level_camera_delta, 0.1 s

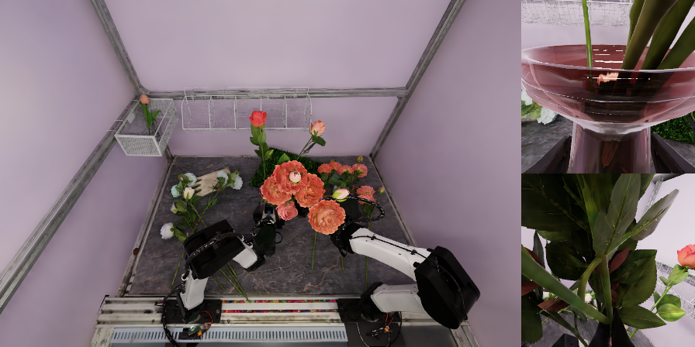R 68 553 398, -90 -26 35, 43 -36 83, 4. L 31 740 466, 7 -1 100, 100 -2 -7, 74. Camera 878, -1 76 65, 100 1 0

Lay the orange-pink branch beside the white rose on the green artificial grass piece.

R508473489501500504496 L500500500500500500459
